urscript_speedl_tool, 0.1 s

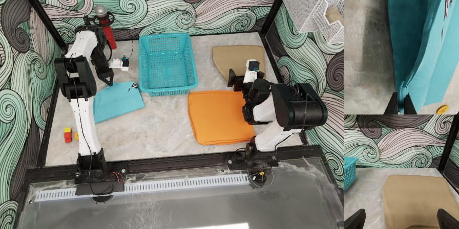R 299 702 579, -6 11 99, 100 -1 7, 90. L -299 773 571, 12 96 -25, 39 -28 -88, 9. Camera 841, -1 89 46, 100 1 0

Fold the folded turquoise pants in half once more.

speedl(in_tool([0.000, 0.000, 0.000, 0.00, 0.00, 0.00]), a=5) # right
rq_move(0) # right
speedl(in_tool([0.000, 0.000, 0.000, 0.00, 0.00, 0.00]), a=5) # left
rq_move(253) # left
